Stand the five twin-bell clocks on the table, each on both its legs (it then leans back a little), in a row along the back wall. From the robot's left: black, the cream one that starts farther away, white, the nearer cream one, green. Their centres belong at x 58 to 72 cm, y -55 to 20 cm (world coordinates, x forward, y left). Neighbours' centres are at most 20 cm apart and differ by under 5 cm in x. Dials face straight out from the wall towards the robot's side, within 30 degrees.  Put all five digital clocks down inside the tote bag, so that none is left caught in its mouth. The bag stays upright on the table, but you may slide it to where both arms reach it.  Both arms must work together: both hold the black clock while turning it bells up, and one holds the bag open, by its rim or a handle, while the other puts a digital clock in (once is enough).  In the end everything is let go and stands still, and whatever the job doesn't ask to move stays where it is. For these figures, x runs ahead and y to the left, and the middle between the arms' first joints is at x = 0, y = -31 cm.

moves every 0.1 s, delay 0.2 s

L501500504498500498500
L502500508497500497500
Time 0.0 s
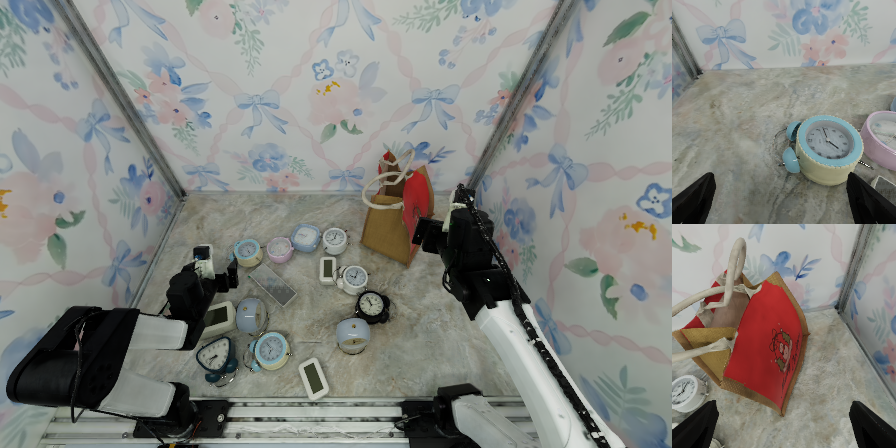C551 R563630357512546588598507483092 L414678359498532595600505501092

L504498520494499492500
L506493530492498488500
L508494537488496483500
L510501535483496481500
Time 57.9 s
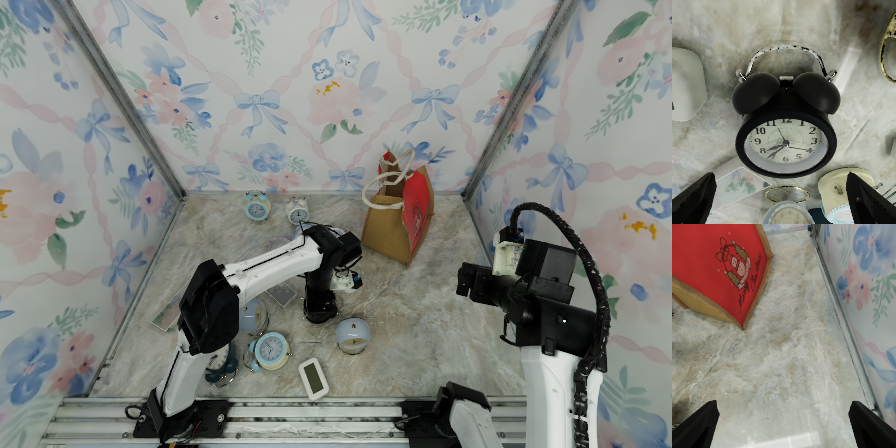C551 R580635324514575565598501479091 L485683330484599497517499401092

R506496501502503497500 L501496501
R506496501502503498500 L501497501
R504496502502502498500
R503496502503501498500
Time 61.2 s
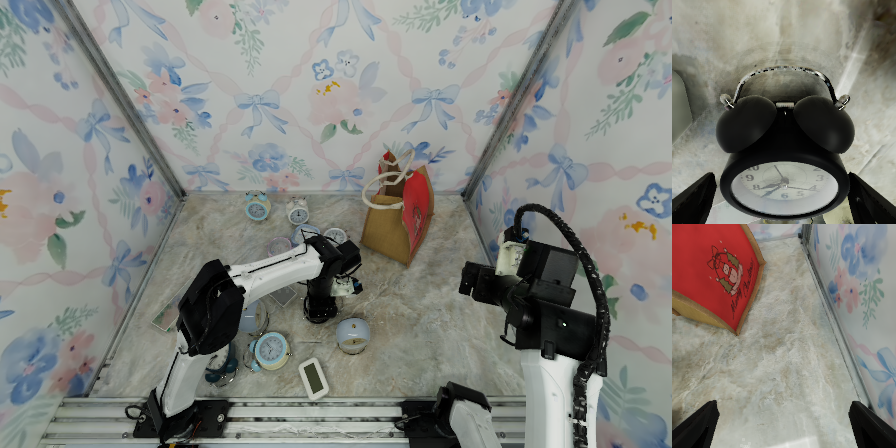C551 R582634324518573566597499475091 L486691330487599499516501401092

L500508499
L500503500
hold
hold
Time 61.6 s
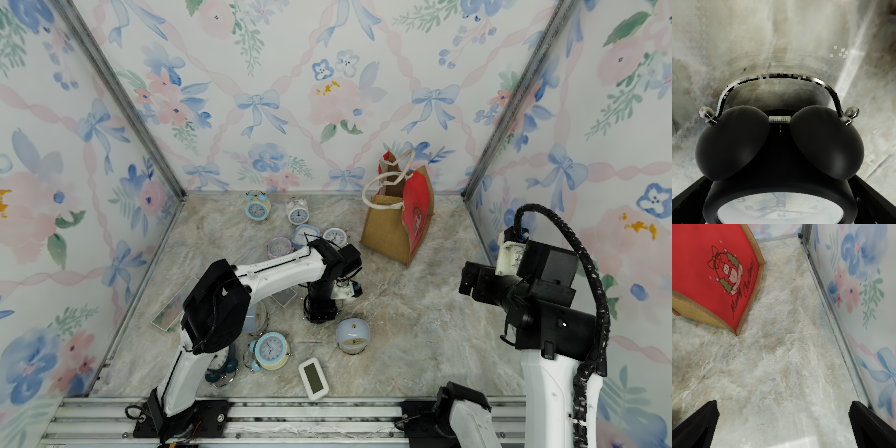C551 R582634324518573566597499475091 L486694329485599497516500401092

hold
L500499500500500500470
L500499500500500500470
L500499500500500500478
L500499500500500500478
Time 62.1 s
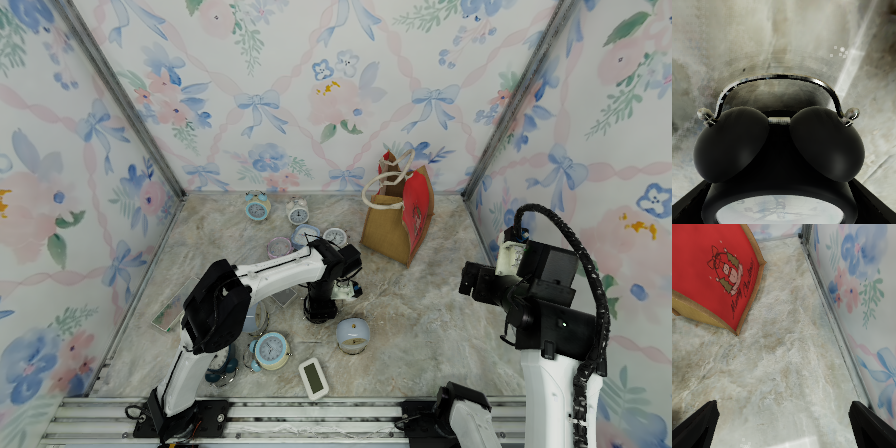C551 R582634324518573566597499475091 L486694329485599497516500401084

L500499500500500500478
R497500504501499502475 L500495500
R494501507502499504475 L500490500
R485502516506497508486 L500478500
R478501523510496512500 L500466500
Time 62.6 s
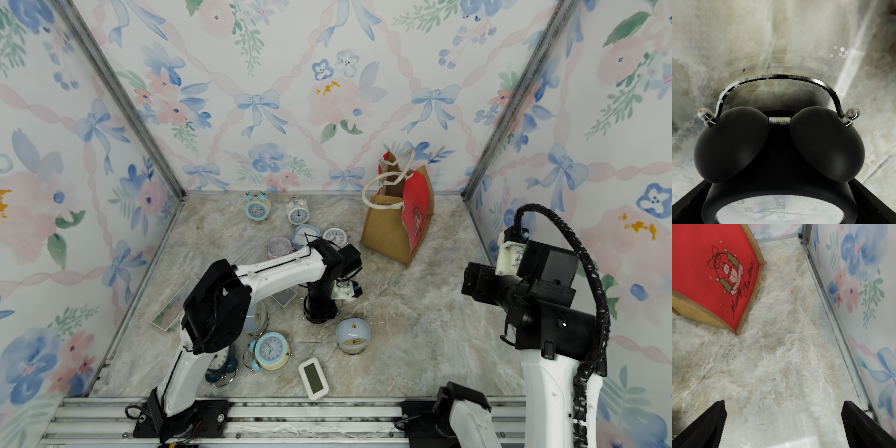C551 R582634324518573566597499475074 L486694329485599497516500401084

R470500530513495517500 L499454502501498500490
R466497533514494520500 L495447501501497500490
R473494528513496516500 L492456499
R469492528513495518500 L483458501500493500490
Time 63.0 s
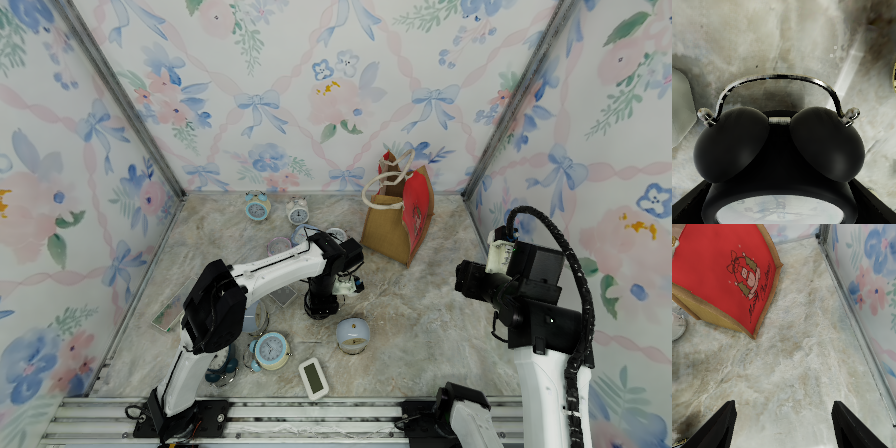C551 R576637329507571570597510479067 L487687330485599498517500401084

R465493529513494519500 L475457505500488499490
R471494523510495516500 L479460505502489498490
R469494525510494517500 L475459511504484495490
R467492527511494519500 L472462511505481494490
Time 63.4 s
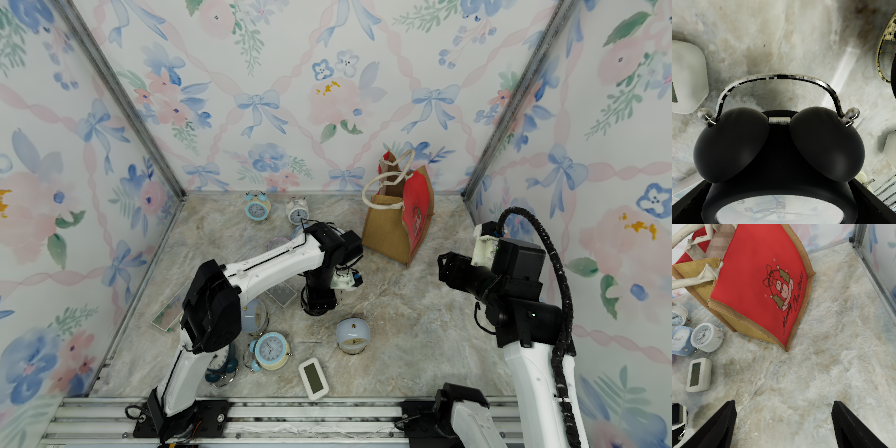C551 R567639336492565576595527486067 L484680331483598495522499402084

R468493525510494517500 L475468509504483495490
R466495526508493518500 L471471508503482495490
R463493527508492518500 L471474507503481495490
R465492525508493517500 L473477505502482495490
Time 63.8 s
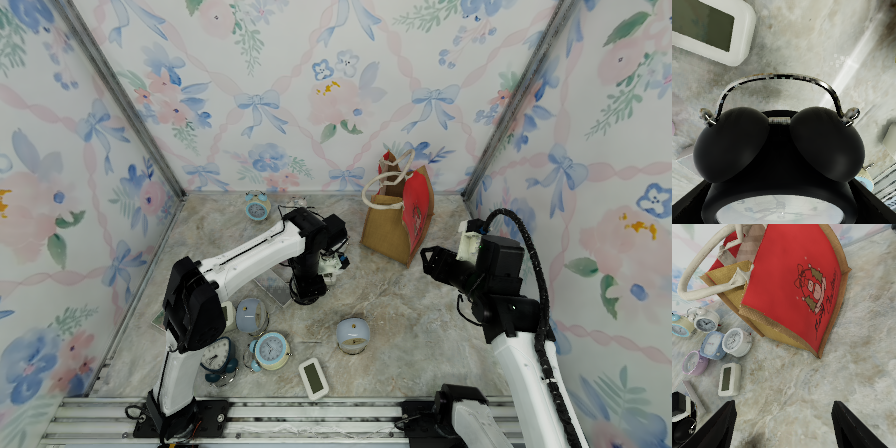C551 R559641342479559578591542493067 L477673335487599497538502407084

R462494522507492518500 L471474506504481495490
R459494521507491519500 L471473506505479494490
R463493518507492517500 L475476503504482494490
R460494515505491518500 L474476504505480494490
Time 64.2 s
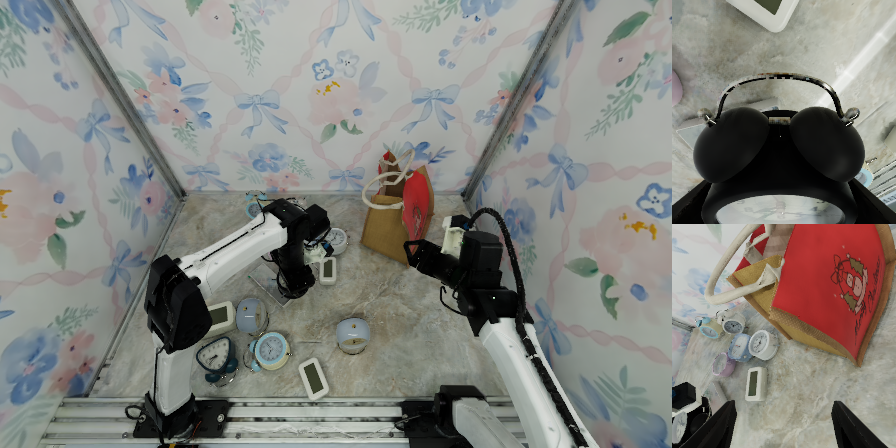C551 R549644349465552578583555501067 L469670337489599496554502416084

R457493512505490520500 L473476505505479494490
R462492510505491517500 L476479504505482494490
R460495506504489518500 L474478504505481494490
R457494503503488519500 L473478502506479493490
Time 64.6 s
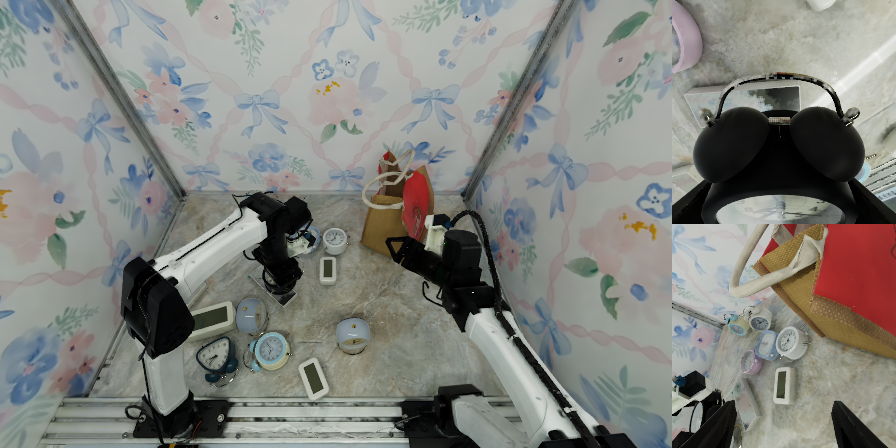C551 R537647353451545575573568508067 L461666339492600496569503428084

R462493502503489517500 L477480501506482494490
R459494498502488517500 L477480501506482494490
R458493496502488518500 L479480502506483494490
R462493495502489515500 L483483501505486495490
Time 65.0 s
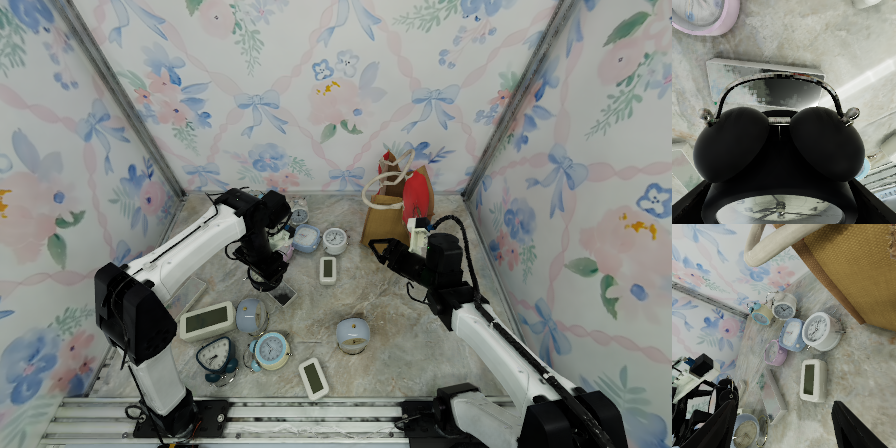C551 R526650353437537569561578513067 L452663339495600496582502442084

R460494494500488516500 L486485501505488495490
R458492495500487516500 L490486500505491496490
R460493495500488515500 L492487500505493496490
R458495494498487514500 L494487501505495496490
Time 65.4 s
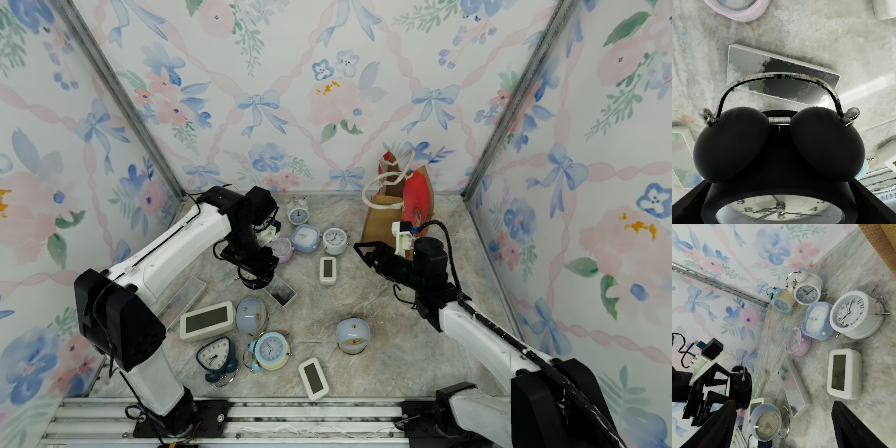C551 R515652352426529561548586517067 L447661339497600498588502453084

R457494493498487515500 L496488501504497496490
R458493493499487514500 L498489501504498497490
R457493491498487514500 L498489501504498497490
R457491489499486515500 L498489501504498497490
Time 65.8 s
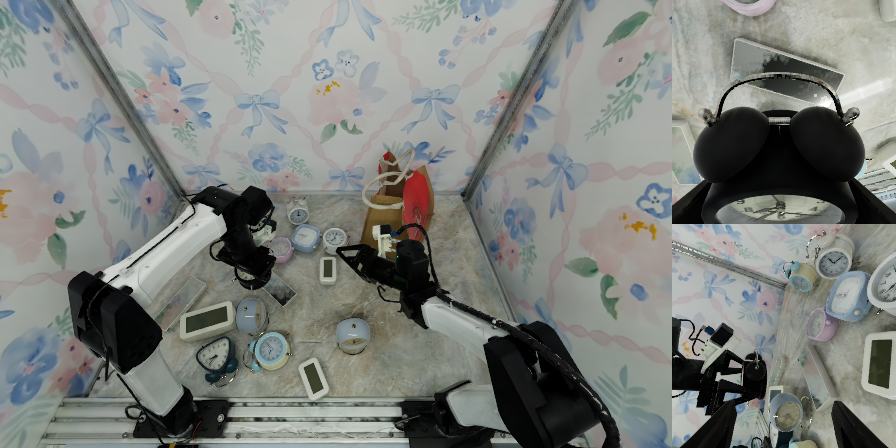C551 R502655350416524549536592516067 L446660339497600498590501457084

R459489489499487514500 L498489501504498497490
R457489490499487513500 L499490501504499497490
R456487491500488513500 L499493501503499498490
R457486492501489512500 L500498501
